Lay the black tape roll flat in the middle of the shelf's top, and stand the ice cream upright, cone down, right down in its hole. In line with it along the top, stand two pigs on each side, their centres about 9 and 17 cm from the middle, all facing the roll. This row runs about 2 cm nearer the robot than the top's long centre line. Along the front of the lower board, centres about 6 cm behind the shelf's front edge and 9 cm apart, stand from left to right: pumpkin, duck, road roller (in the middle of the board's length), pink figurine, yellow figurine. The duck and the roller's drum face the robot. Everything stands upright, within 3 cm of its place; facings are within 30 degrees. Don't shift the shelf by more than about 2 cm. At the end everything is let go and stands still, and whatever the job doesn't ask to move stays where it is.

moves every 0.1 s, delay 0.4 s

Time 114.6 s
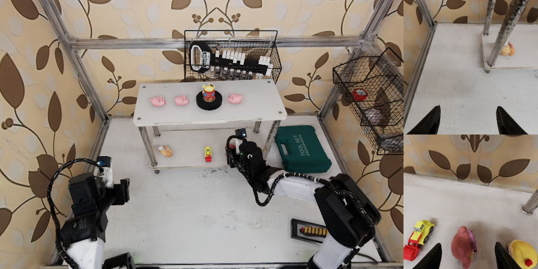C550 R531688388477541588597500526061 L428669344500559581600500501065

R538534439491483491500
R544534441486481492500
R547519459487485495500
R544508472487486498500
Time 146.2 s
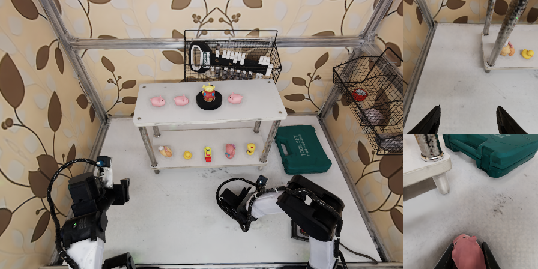C550 R555718358550548572581502442030 L428669344500559581600500501065

R494431497487472491500
R489427500489470492500
R486424500492469494500
R486423499494468494500
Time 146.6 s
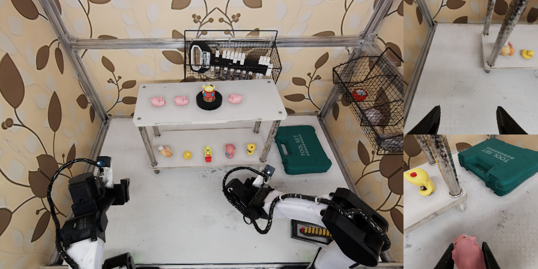C550 R554695359536550579588511453030 L428669344500559581600500501065

R484422498496465494500
R482422498498462495500
R480422501501459496500
R478421504503458498500
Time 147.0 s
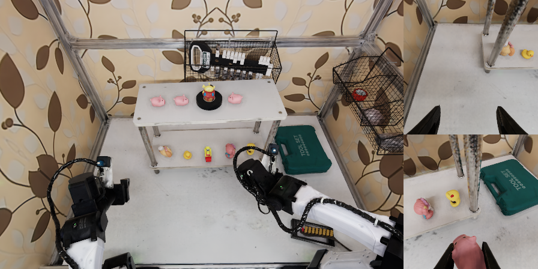C550 R551672360518554582597506475030 L428669344500559581600500501065

R478427512507459499500
R477434519509460499500
R478453528509461498500
R478464533509461498500
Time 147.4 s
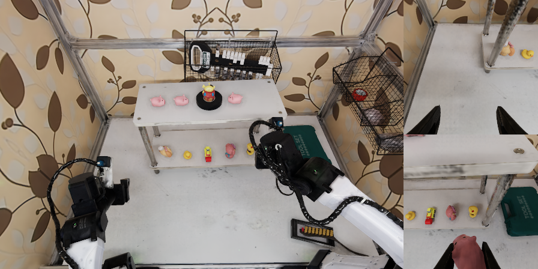C550 R548646362492555583600504507030 L428669344500559581600500501065

R482475539510463499500
R484480542511465500500
R487488543510468500500
R489492544509471500500
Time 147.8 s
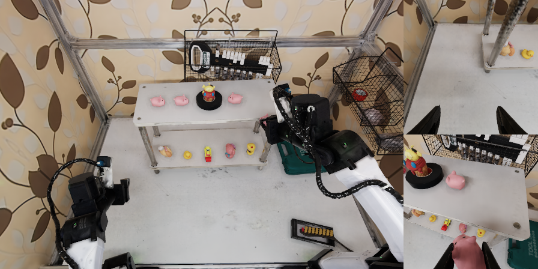C550 R546626372466549580593503538030 L428669344500559581600500501065

R492497538507477501500
R494500533506483501500
R495505519503488501500
R494506510501492501500
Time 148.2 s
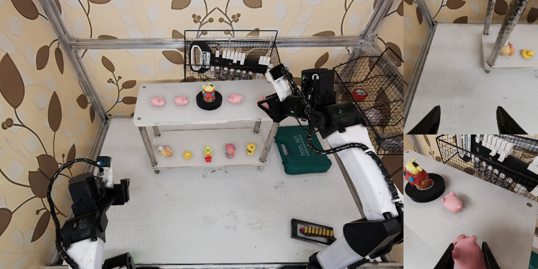C550 R546624392445547569578499563030 L428669344500559581600500501065

R494501501502494502500
R495494499503496502500
R496492499504497502500
R496492500504497502500
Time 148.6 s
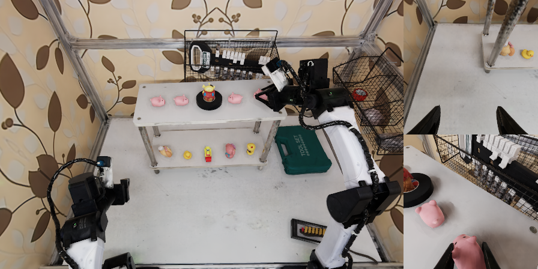C550 R546629402439548563571499570030 L428669344500559581600500501065

R496492500504497502500
R497492500504497502500
R497493500504498501500
R498494501503499501500
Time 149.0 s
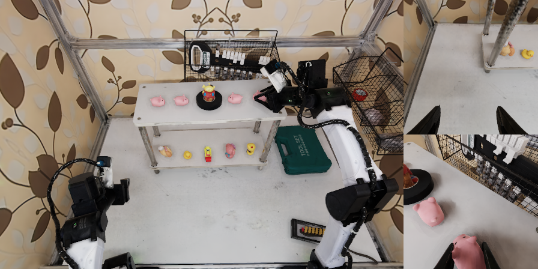C550 R546630402437548561570500572030 L428669344500559581600500501065

R499496500
R499497500
R500498499
R500498499
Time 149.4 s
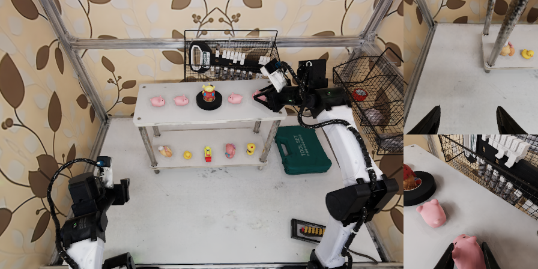C550 R545629402436546561568499573030 L428669344500559581600500501065

R500499498
hold
hold
R500497498
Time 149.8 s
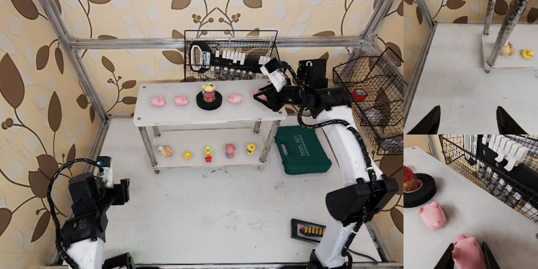C550 R545629402435545561568498573030 L428669344500559581600500501065

R500497499
R500497499
R500502498499500500500
R500508497497500500500
R500511497496500499500
R500513498496500499500
R500510499497500500527
R500509499497500500527
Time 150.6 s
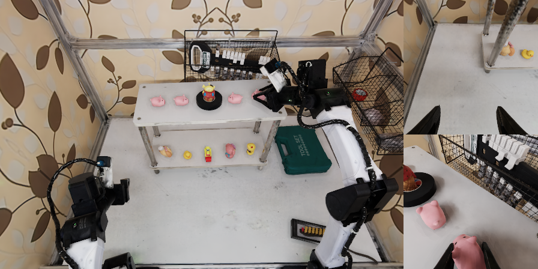C550 R545630402435546561568499573030 L428669344500559581600500501065

R499504500498500500515
R499501500
hold
hold
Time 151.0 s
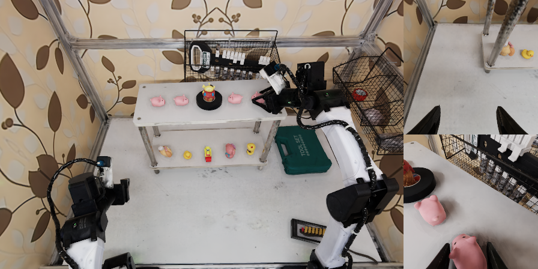C550 R545632401435548560568501573048 L428669344500559581600500501065

R500486500504500500500
R500471500508500501500
R500457500512500502500
R500453501513500502500
R505471491508503501500
R511491482503506500500
R521508465498512499500
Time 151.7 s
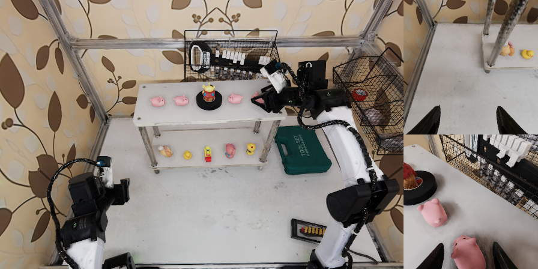C550 R545625401435543562568497573056 L428669344500559581600500501065

R530507453498518499500
R536506444500521499500
R539507441502521499500
R540521445500522499500
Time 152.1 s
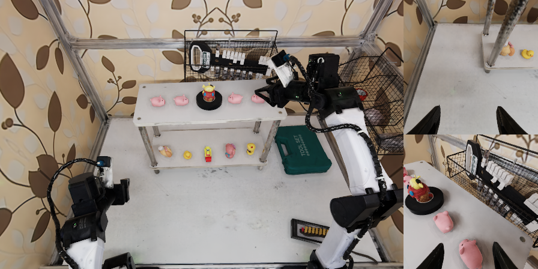C550 R546619396436539566569493572056 L428669344500559581600500501065

R542533452498523499500
R543547461495524500500
R544555466494524500500
R544560472493524500500
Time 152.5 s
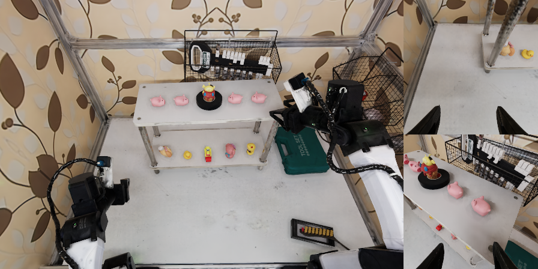C550 R556622374448541575580493560056 L428669344500559581600500501065

R544562475493524500500
R544559480492524501500
R544556483492524501500
R541548488493522501500
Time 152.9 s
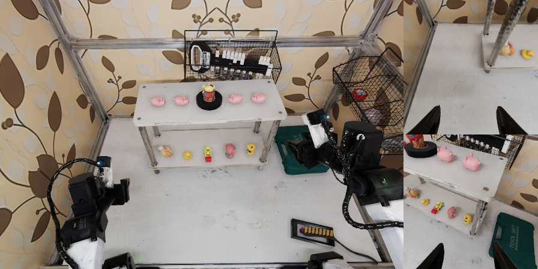C550 R568636356463544582590495543056 L428669344500559581600500501065

R538544490493520501500
R534537494493518501500
R530532495494516501500
R520520498496510500500
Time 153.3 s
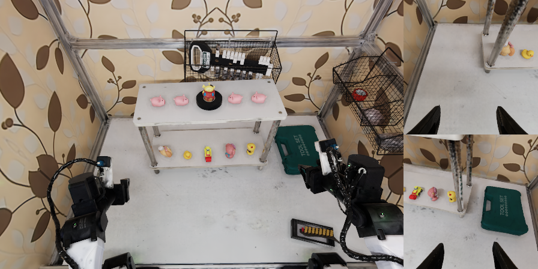C550 R581655347482550585598498522056 L428669344500559581600500501065

R512512500498506500500
R506505503499503499500
R504505503
R504505503
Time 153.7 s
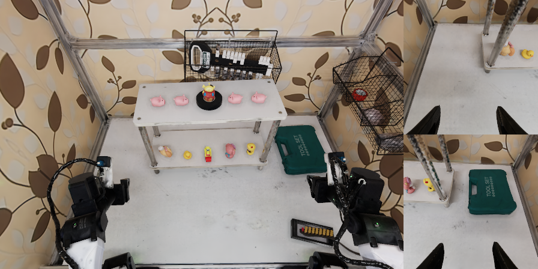C550 R591667343497556583600501504056 L428669344500559581600500501065

R504505503
R504504502
R503503502
R502502501
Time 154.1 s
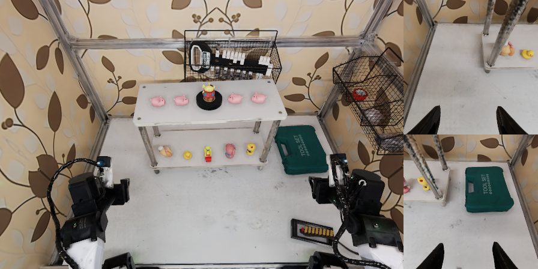C550 R592667343497556583600500503056 L428669344500559581600500501065

R501502501
hold
hold
hold
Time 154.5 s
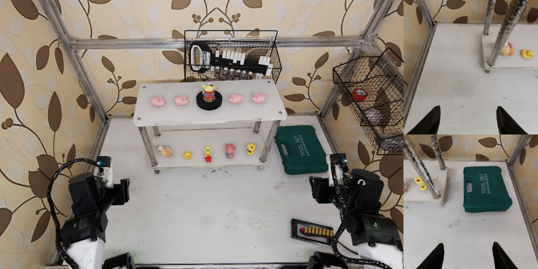C550 R593668344499557582600500502056 L428669344500559581600500501065

hold
L496503507500494501500
L492506514501487502500
L501514523501483502500
L508523529501480500500
L518529531502478498500
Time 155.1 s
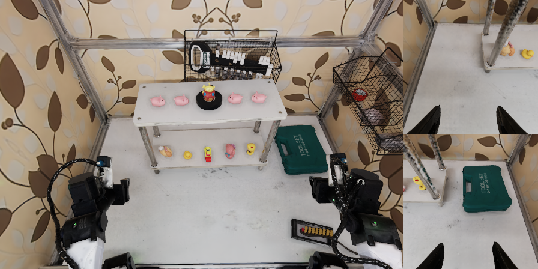C550 R593668344499557582600500501056 L428669344499558581600500501065

L523529531506475497500
L530529529509474497500
L534529527511473497500
L530526524511471500500
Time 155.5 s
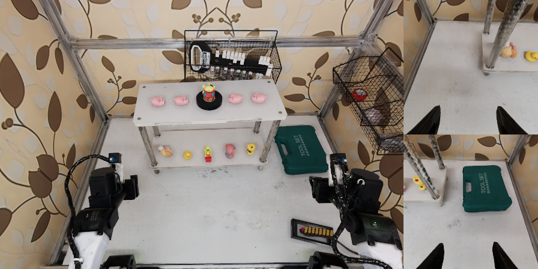C550 R593668344499557582600500501056 L434675350494561579600502507065

L525524521511470503500
L521504527511471505500
L521483537512473506500
L516466541513476504500
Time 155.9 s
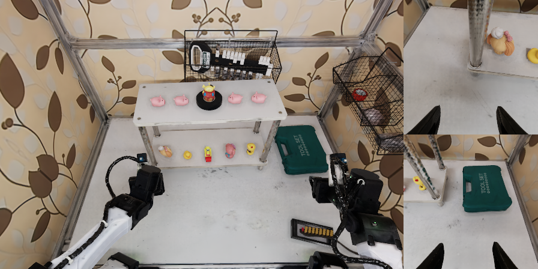C550 R593668344499557582600500501056 L449690358483563576598503519065

L509464537510479504500
L502470530508483504500
L501476528506487504500
L494490521503490505500
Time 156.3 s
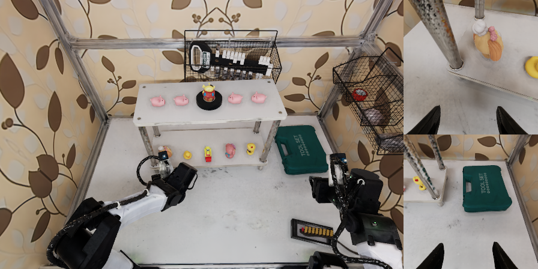C550 R593668344499557582600500501056 L463693371463557573591504542065

L488501516501492506500
L484506507499493506500
L486505503499495506500
L491500501500496505500
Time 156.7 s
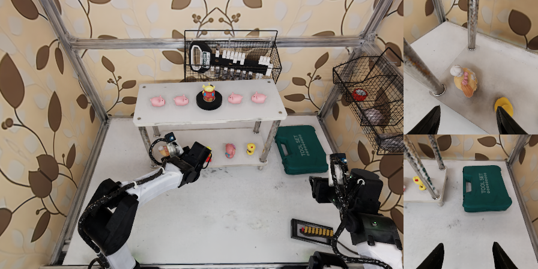C550 R593668344499557582600500501056 L468684381457552574586498552065

L493499501500497505500
L493499501500497505500
L493499501500497505500
L493500500500497504500
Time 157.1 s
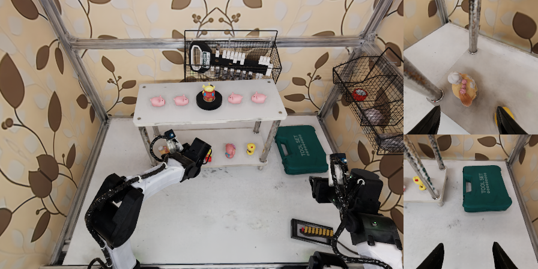C550 R593668344499557582600500501056 L466685384454551572584499555065

L494500499499498503500
L496500499
hold
hold
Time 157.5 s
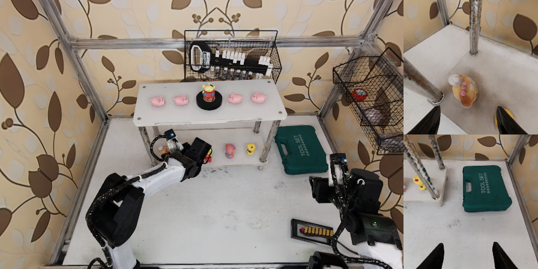C550 R593668344499557582600500501056 L465685385451550572583500556065

hold
hold
hold
hold
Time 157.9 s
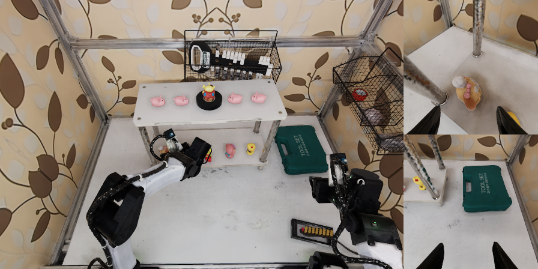C550 R593668344499557582600500501056 L464685384450549571582503557065

L500506512502501498500
L499511524504503497500
L492520529503503498500
L489527527501503499500
L489529517498503500500
L492528511497503500500
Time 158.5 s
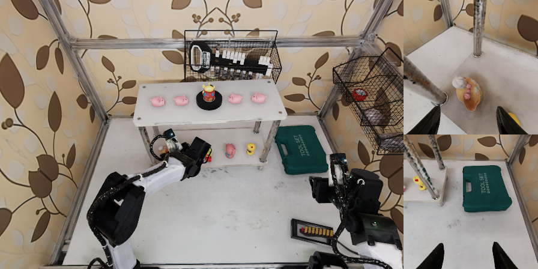C550 R593668344499557582600500501056 L464685386449549571582502558065

L499518505497503500500
L504511503498503499500
L507507502499504499495
L508505502499504499495
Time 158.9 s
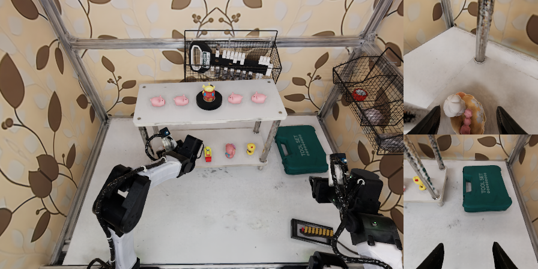C550 R593668344499557582600500501056 L457693393447548570580502560065

L509504503499504499494
L510504503499503499494
L510504504499503498494
L510502504499503498494
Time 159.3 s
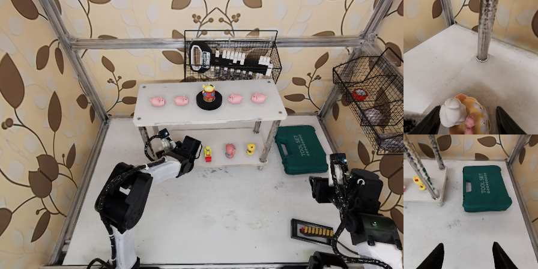C550 R593668344499557582600500501056 L457695394447548570580502560061

L508501502499503498495
L508502501499503499500
L508503500499503499500
L508503500499503499500
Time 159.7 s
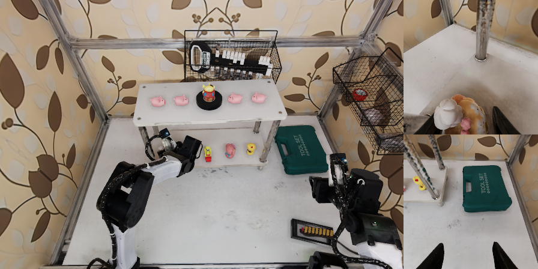C550 R593668344499557582600500501056 L457695395447548569580503560053

L507503500499503499500
L506502500
L504501500
hold
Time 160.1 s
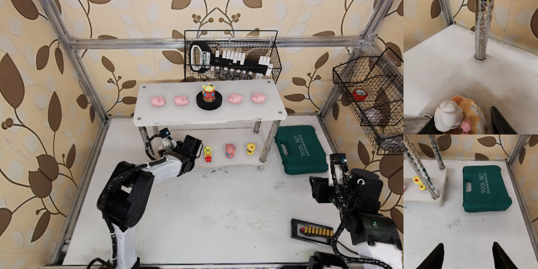C550 R593668344499557582600500501056 L457695395447548570580503559051

hold
hold
hold
L499500499500500500505
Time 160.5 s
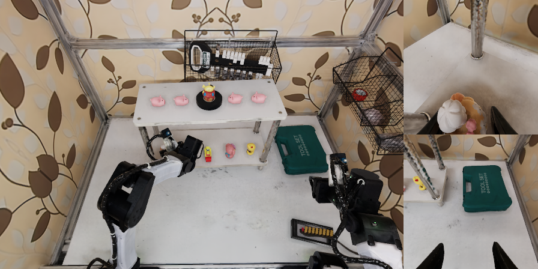C550 R593668344499557582600500501056 L459696395449550570581502558051

L498500499500500500505
L497500498500500500510
L496501497500500500508
L496501497
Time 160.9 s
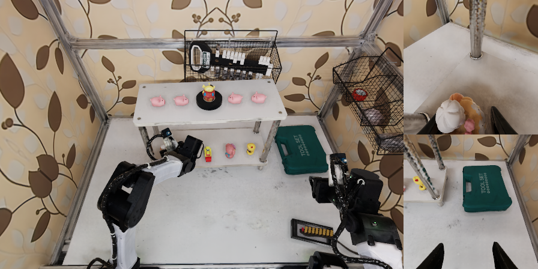C550 R593668344499557582600500501056 L459696395449549570582502558051

L496501497
L496499497
L496499497
L496499497
